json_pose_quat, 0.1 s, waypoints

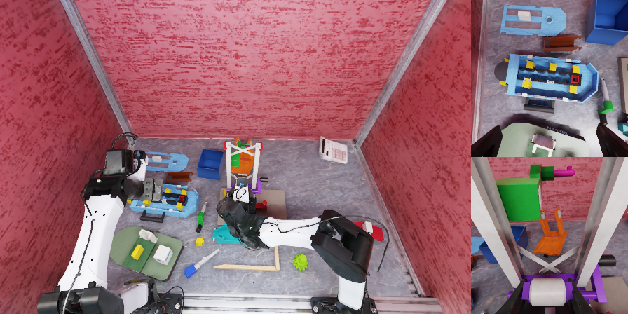R 352 21 165, 97 -4 -24, -4 -100 -1, 40. L 298 334 229, 53 0 -85, 1 -100 0, 97. Camera -122 37 898, 65 1 -76, 2 -100 1
{"right": {"position": [0.352, 0.021, 0.165], "rotation": [0.010, 0.788, -0.017, 0.616], "gripper": 0.040}, "left": {"position": [0.298, 0.334, 0.229], "rotation": [0.001, -0.961, -0.002, -0.278], "gripper": 0.097}}

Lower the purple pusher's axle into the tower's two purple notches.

{"right": {"position": [0.352, 0.021, 0.152], "rotation": [0.013, 0.791, -0.014, 0.611], "gripper": 0.000}, "left": {"position": [0.298, 0.334, 0.228], "rotation": [0.003, -0.961, -0.003, -0.275]}}
